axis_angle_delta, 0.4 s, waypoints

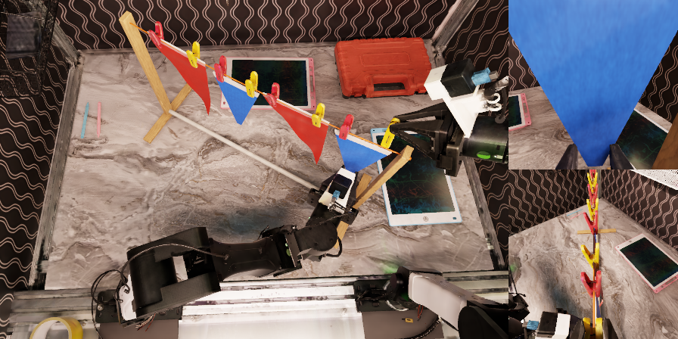R 232 -197 417, 46 76 -47, 84 -55 -6, 14. L 239 -175 195, 84 -54 0, -54 -84 10, 26. Camera -7 29 866, 37 -1 -93, -4 -100 -1

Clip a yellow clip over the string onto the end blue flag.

right position: -0.2 0.1 -0.3; rotation: -0.83 -0.54 0.17 3.5; gripper: 0.0
left position: 0.0 0.0 0.0; rotation: 0.98 0.21 -0.01 0.1; gripper: 2.0
